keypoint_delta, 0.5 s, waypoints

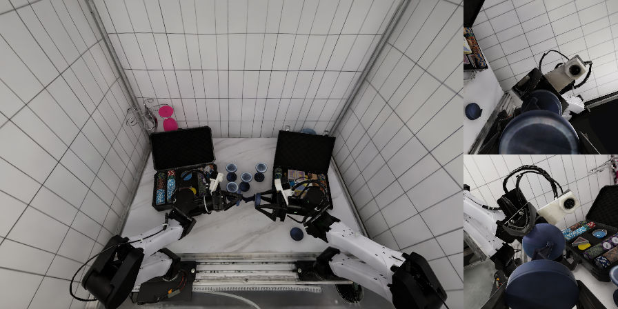R 104 633 304, -99 1 15, 14 34 93, 57. L 26 631 318, 98 -10 14, -4 -94 -34, 61. Camera 892, 0 77 64, 100 0 0

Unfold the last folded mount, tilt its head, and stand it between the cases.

R501503500506514540495488463 L493502500501540516498463486
